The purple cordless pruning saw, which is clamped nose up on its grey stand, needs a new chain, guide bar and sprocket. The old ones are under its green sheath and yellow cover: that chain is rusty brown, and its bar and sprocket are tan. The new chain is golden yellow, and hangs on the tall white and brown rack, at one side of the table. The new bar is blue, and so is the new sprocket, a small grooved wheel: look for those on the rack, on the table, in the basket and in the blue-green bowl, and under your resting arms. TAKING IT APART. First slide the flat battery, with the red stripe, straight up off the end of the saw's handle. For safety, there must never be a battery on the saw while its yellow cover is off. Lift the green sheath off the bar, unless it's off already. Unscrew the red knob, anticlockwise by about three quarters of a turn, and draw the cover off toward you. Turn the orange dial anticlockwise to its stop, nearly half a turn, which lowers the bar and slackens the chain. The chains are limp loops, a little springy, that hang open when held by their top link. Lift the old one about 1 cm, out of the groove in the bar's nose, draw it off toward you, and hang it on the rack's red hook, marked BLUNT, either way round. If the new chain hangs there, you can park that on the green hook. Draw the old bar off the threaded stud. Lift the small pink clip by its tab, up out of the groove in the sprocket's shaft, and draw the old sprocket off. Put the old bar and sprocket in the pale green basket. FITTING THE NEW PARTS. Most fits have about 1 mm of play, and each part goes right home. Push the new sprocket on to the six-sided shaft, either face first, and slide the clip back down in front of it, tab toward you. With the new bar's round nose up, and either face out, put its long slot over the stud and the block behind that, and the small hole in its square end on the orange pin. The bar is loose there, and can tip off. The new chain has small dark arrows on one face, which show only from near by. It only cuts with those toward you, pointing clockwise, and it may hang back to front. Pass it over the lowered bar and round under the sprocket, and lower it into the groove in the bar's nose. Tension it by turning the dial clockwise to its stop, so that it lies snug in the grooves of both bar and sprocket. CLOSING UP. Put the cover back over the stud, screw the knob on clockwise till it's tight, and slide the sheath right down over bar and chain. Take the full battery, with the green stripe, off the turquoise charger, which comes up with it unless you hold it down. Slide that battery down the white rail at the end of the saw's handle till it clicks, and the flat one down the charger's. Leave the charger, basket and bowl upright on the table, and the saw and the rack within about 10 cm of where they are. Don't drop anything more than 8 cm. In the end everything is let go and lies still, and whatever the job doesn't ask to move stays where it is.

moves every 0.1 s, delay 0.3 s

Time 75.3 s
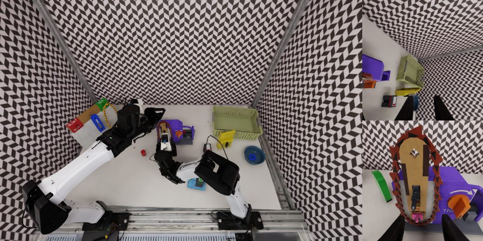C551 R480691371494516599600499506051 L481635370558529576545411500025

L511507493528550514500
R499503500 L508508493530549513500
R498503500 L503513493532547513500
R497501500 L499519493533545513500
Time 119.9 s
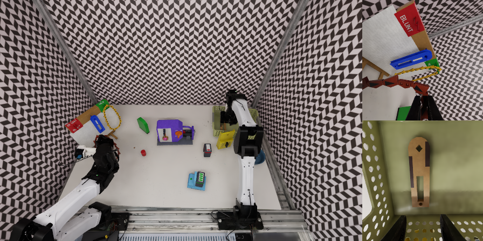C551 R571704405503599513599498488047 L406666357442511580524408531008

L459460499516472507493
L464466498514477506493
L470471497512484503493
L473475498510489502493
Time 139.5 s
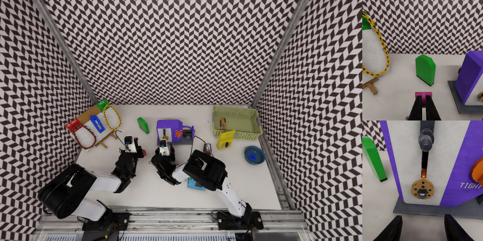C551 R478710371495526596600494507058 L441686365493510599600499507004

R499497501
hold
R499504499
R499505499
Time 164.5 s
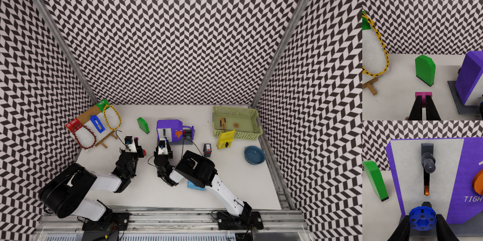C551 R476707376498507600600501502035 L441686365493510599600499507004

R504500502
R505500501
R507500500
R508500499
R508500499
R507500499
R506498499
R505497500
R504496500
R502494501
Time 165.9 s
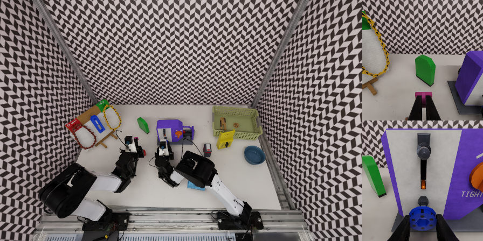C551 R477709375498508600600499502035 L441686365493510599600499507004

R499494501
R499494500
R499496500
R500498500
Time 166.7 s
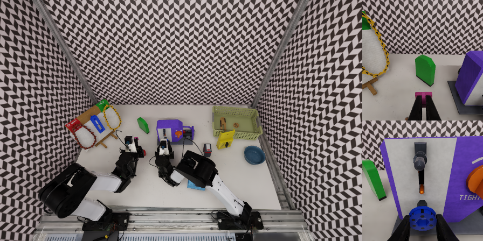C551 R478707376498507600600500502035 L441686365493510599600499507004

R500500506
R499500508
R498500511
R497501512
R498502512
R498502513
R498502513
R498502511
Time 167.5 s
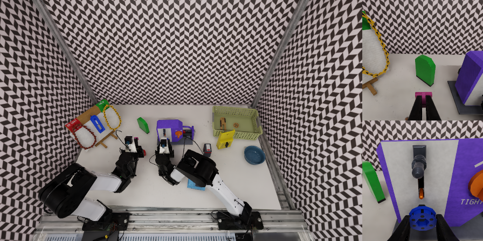C551 R478706378498507600600500502035 L441686365493510599600499507004

R499502510
R499501508
R499501506
R499501506501502502490
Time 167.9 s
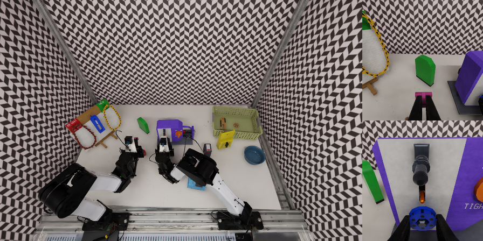C551 R477707379498508600600499502035 L441686365493510599600499507004

R499501506501502502490
R499501505
R500501502
R500501502
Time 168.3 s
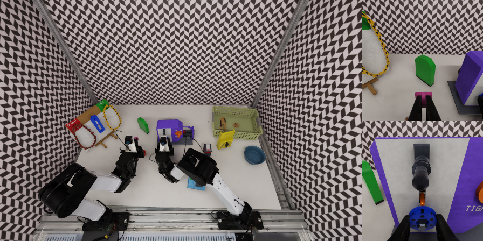C551 R477707380498508600600499502035 L441686365493510599600499507004

hold
hold
hold
hold
R500501501500500501514
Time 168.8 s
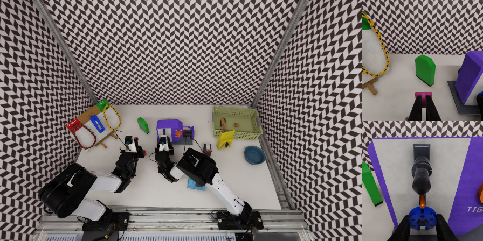C551 R477707381499508600600499501035 L441686365493510599600499507004

R500501502500500501514
R500502501500500501511
R500508498
R501508498
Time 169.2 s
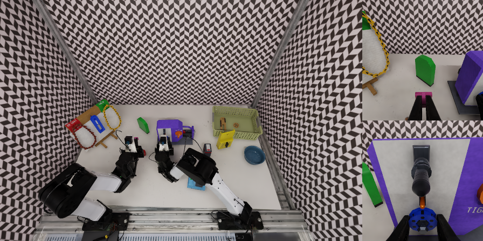C551 R477707381499507600600500501037 L441686365493510599600499507004

R501508498
R500506486498500497500
R501504474498500497500
R503492461497496492500
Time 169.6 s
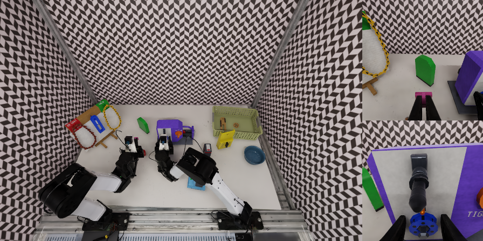C551 R477705382499506600600503500048 L441686365493510599600499507004

R501475449496492489500
R503447454494483485500 L511505499500501500497
R506427464492476482500 L522509498500502501497
R513432478488469479500 L543514495500502502497
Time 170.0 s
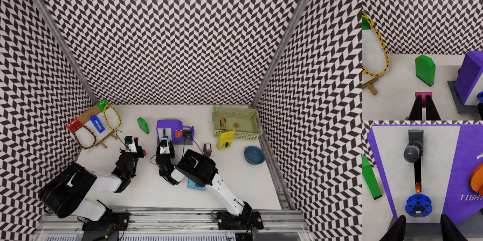C551 R479709375498510599600497503048 L441686365493510599600499507004

R518450486484464477500 L557512494502502502497
R524475495481460474500 L563509498503500500497
R525493495478456473500 L560508502504497499497
R524502494476451476500 L552509512503494498497
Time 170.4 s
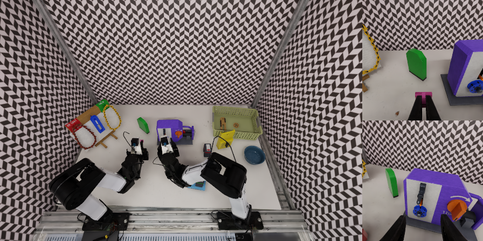C551 R482684365477515596596488524048 L451691364498513599600502502004

R521500492475448481500 L546512518502493498497
R519492492477446488500 L526509523501494498497
R519487488478444494500 L510508524500495500497
R517489483480442499500 L498507515499496501497
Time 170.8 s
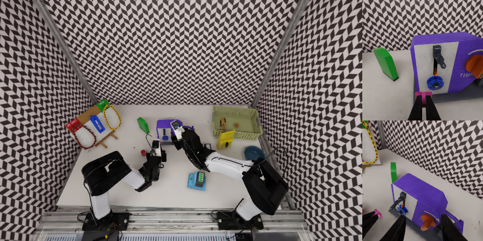C551 R494674371457532584583478551048 L471695365502511599600504498004

R517497482480441503500 L496507509498497502497
R512504473482447507500 L496508503498498502497
R507502467485454511500 L498508501498499502497
R501498460489463513500 L498507501498499502497
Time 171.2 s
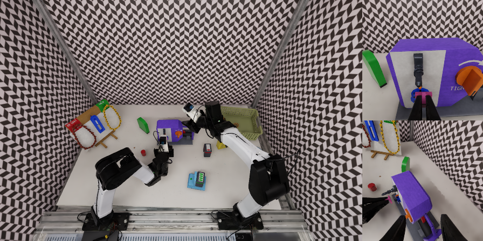C551 R508664383429549550549483586048 L479696372498508600600500502004

R497491463492471513500 L498507501498499502497
R496490467493480511500 L498506501
R496491472494487508500 L498505501
R497493477494492506500 L499502501
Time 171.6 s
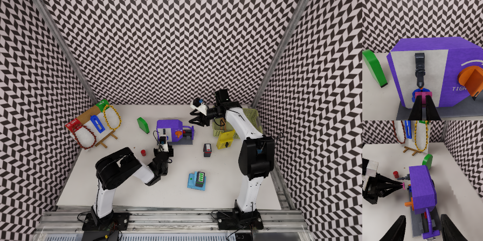C551 R513666384414548515514494599048 L479696372498508600600501502004

R497494482495495504500
R497494486495496504500
R497494487495497503500
R497495489496498503500
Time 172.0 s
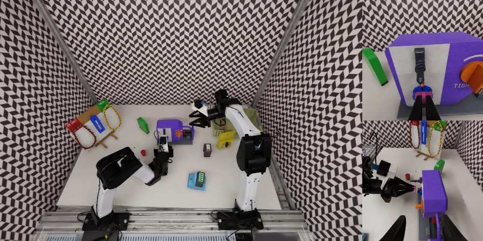C551 R513665380411545505503496600048 L479698372497510599600503502004

R498497492497498502500
R499499495
R499500496
hold
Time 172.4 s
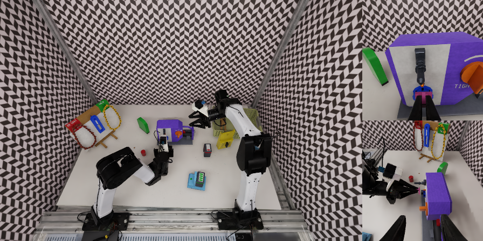C551 R513664378409542501501498600048 L479698372497510599600502503004

hold
hold
L500500502
L499501505500499499497
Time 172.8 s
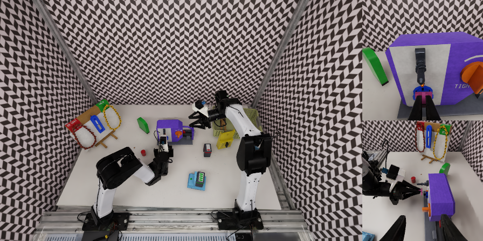C551 R513664376409541500500500600048 L479698372497510599600502503004

L499501507500498498497
L499502509500498498497
L499504508500498498497
L499504508
L499506504
L500507500
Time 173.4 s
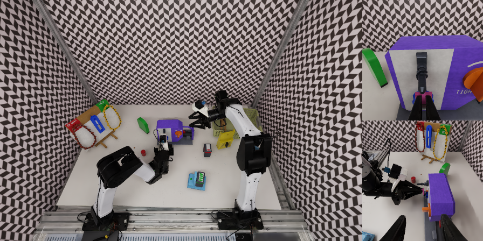C551 R513664376409541500500500600048 L479697374496509599600500504004

L500508499
L500509499
L501507499
L501506500
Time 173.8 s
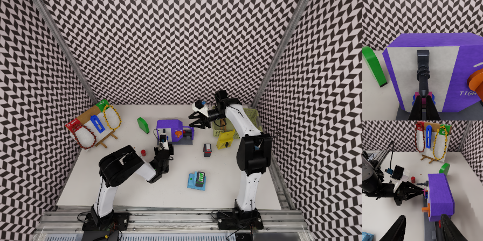C551 R513664377409541500500499600048 L478699376494510599600500506004

L501506500
L501506500
L501502500502500498497
hold
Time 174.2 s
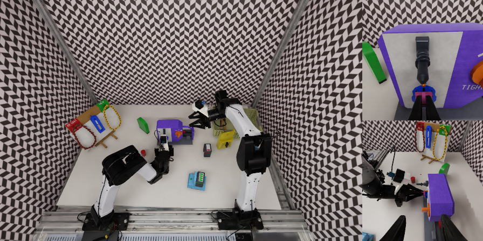C551 R512664377409541500500499600048 L478702376494511599600501506004

L501502499
L501502499
L501502499
L500502499
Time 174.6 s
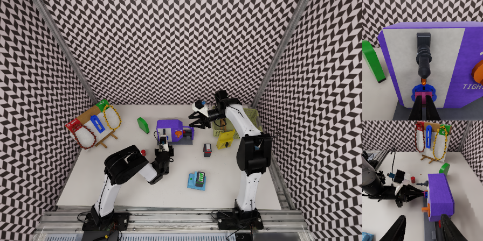C551 R512664377409541500500499600048 L478703376494509599600499506004

hold
hold
L501502499
hold
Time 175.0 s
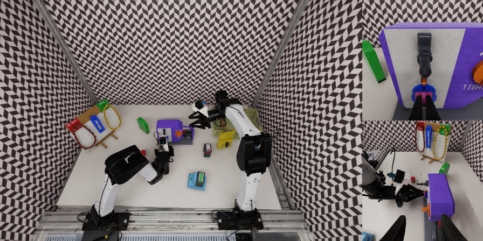C551 R513664376409541500500500600048 L478703376494509599600499506004

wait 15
L499501500499500500517
L499501500499500500517
L499501500500500500513
hold
L501496501
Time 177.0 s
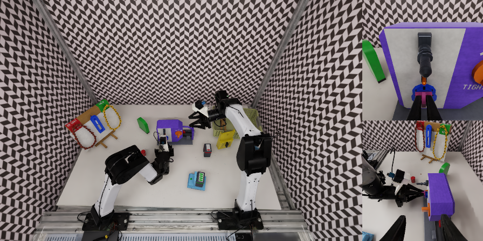C551 R513664377409542500500499600048 L478703376494509599600499506013

L501494501
L501490490
L501487478
L486481470502497498500
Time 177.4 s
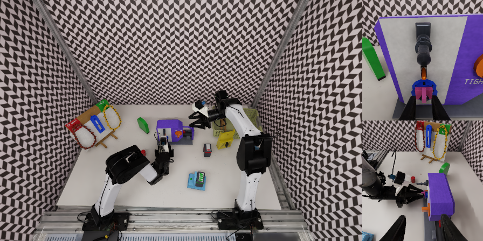C551 R513664377409542500500500600048 L478705375494510599600501506019

L475469468503495497500
L452460480505487495500
L434459492505480495500
L423466503504472496533
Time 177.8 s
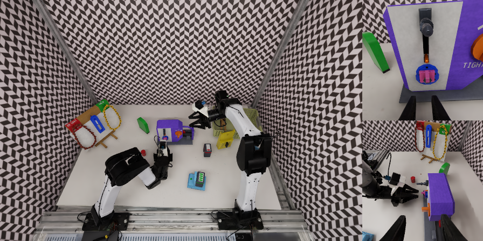C551 R513664377409542500500500600048 L476706369495513599600504505019

L415472509502466498533
L415477512501462500518
L416481511500461501500
L417481511499462502500
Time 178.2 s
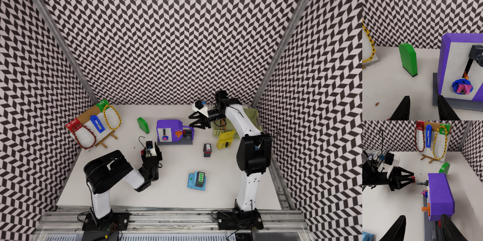C551 R513664377409542500500500600048 L458696366477509597597500523043

L419479511500463501500
L419477508500468501500
L420477506500472501500
L430481507500480501500
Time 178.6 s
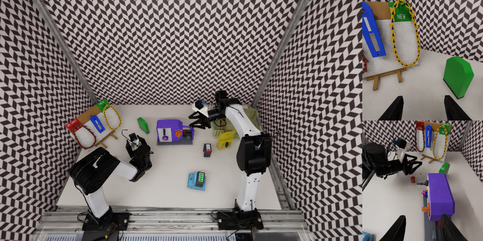C551 R513664377409542500500500600048 L432691371442509581581500558052

L442482511501486501500
L468485510501494500500
L488487509
L500490506
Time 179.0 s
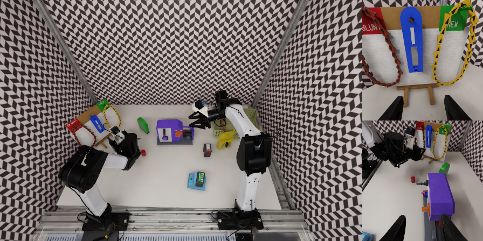C551 R513664377409542500500500600048 L406687374420509560560501580052

L503491505
L503490504
L502490504
L502491503
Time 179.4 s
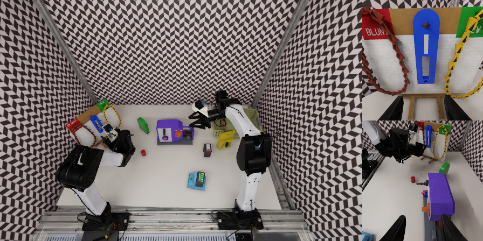C551 R513664377409542500500500600048 L400686375418509556557501582052

L501492501
L501494500
L501497500
hold
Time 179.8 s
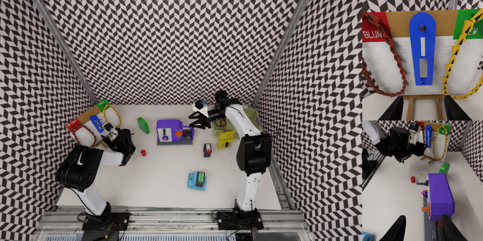C551 R513664377409542500500500600048 L400685376418509557557501582052

hold
hold
hold
hold
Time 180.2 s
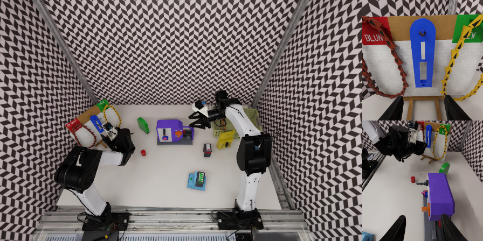C551 R513664377409542500500499600048 L400684376418508557557500582052

L495501504
L489501508501499500500
L482502513
L478504515
L479507513
L483507512500500501500
L487506511
L488505510
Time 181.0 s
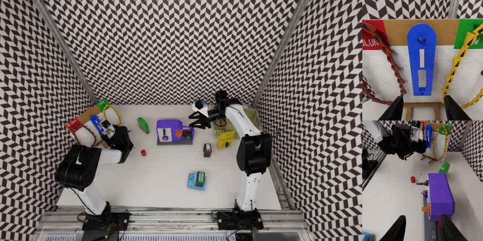C551 R513664376409542500500499600048 L397683379418508557557499582052

L491504507
L491504506
L491505506
L490506505
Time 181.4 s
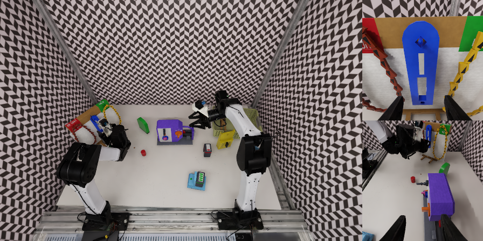C551 R513664376409542500500499600048 L393683382418508557557500582052

L489506506
L489506506
L491506505
L493507503
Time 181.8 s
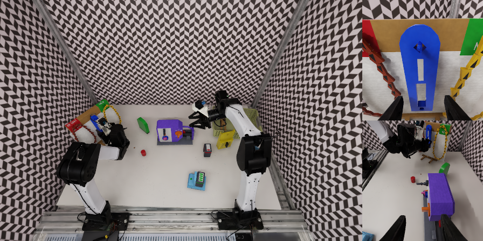C551 R513664376409542500500499600048 L391683383418507557557500582052

L495507502
L495506502
L495506501
L495506501
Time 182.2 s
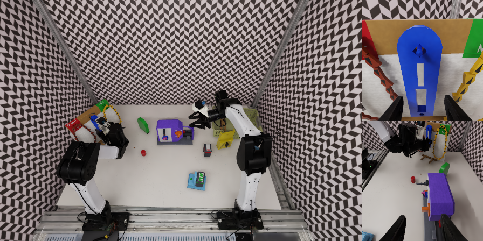C551 R513664376409542500500499600048 L390683384418507557557499582052

L496505500
L497503500
hold
hold
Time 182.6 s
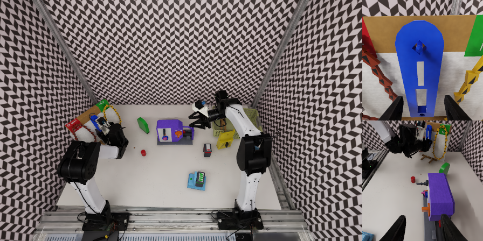C551 R513664376409542500500499600048 L389684385418507557557500582052

hold
hold
L500501500499500500474
L500501500499500500474
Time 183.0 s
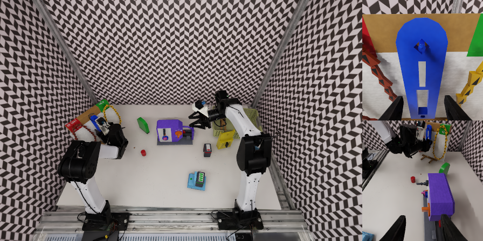C551 R513664376409542500500499600048 L389684385418507557557499582052

L500501500499500500486
L500501500499499500492
L500501500499499500492
L500501500499499500492
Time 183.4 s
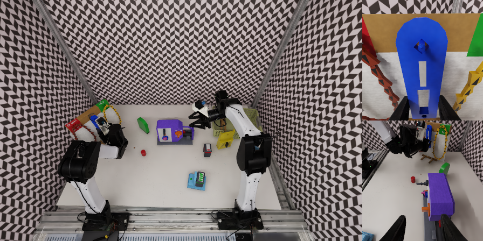C551 R513664376409542500500499600048 L389684385418507557557499582035

hold
hold
hold
hold
hold
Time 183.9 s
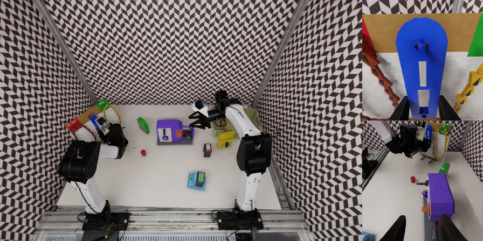C551 R513664376409542500500499600048 L389684385418507556557500582035

L501499499
L501498499
L501497498
L502497498
L503497496
L504496495
L503496495
L503497495
L503497495
L503496495
L503497495
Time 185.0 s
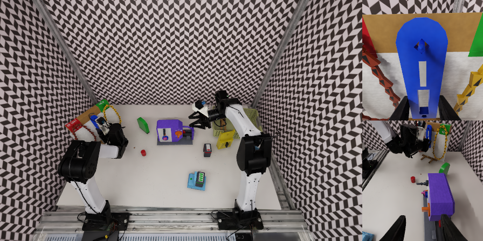C551 R513664376409542500500499600048 L389684385417507556556500583035

L503497495
L503497496
L502497497
L501497498
L500497499
L499497500
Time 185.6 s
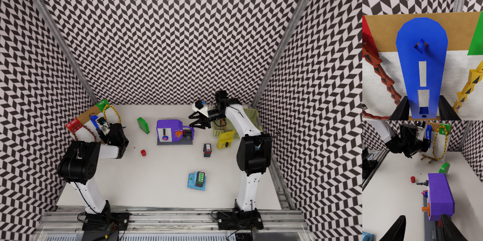C551 R513664376409542500500499600048 L389684384417508555556501583035

L499497500
L499497500
L499497500
L499497500
L499497500
L499497500
L499498501
L499498501
L500498501
hold
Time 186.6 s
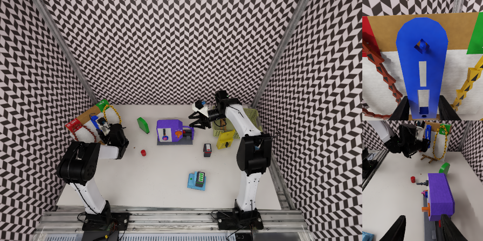C551 R513664376409542500500499600048 L390684384417508556556502583035

hold
L502499499
L504499498
L505500496
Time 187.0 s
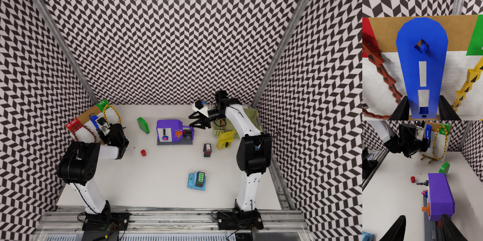C551 R513664376409542500500499600048 L390684384417508556556501583035

L507500494
L509500494
L509500493
L508500493
L507500493
L507500493
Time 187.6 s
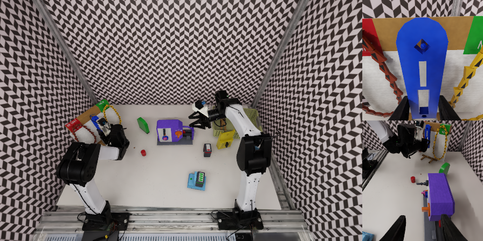C551 R513664376409542500500499600048 L391683383418508556557500582035

L507501493
L505502494
L503502496
L502502497
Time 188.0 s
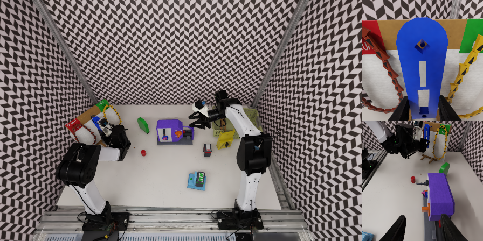C551 R513664376409542500500499600048 L393683381418507556557499582035

L502502497
L502502497
L502502498
L502502498
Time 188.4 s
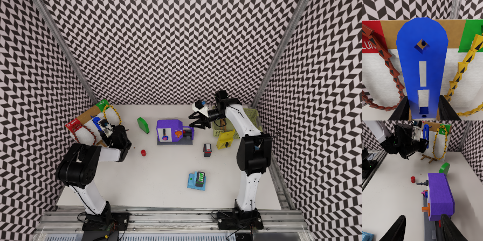C551 R513664376409542500500499600048 L394683381418507556556499583035

L501502498
L500503499
L500502499
hold
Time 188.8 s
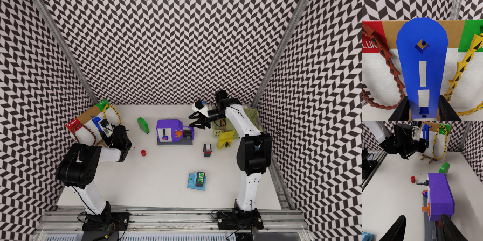C551 R513664376409542500500499600048 L395682380417507556556499583035

hold
hold
hold
hold
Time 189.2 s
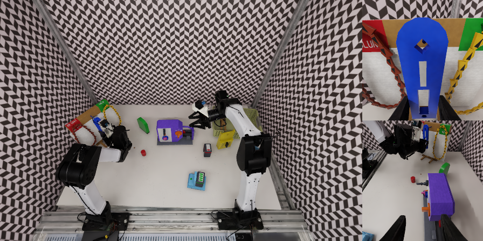C551 R513664376409542500500499600048 L395683380417507556556500583035

L513502499501502500490
L526503497501503500490
L549505493501507499490
L563505489502509499490
L570506483502513499490
